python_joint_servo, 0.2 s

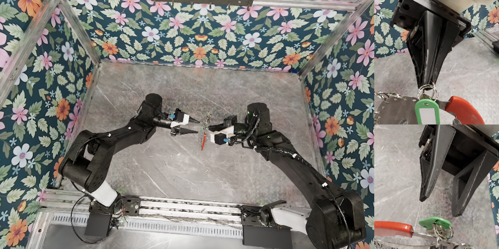R joints 21 80 50 -9 -47 -77, 295 -63 196, 22 87 -45, 76 14 63, 1. L joints -23 101 50 32 69 31, 299 3 189, -9 -99 -14, -97 12 -20, 35. Camera -2 16 884, 41 2 -91, 7 -100 0
right.servo_j([0.365, 1.397, 0.867, -0.150, -0.814, -1.337])
right.gripper.move(0.001)
left.servo_j([-0.399, 1.766, 0.870, 0.550, 1.207, 0.537])
left.gripper.move(0.035)

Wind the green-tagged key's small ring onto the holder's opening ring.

right.gripper.move(0.000)
left.servo_j([-0.397, 1.793, 0.898, 0.512, 1.215, 0.553])
left.gripper.move(0.036)
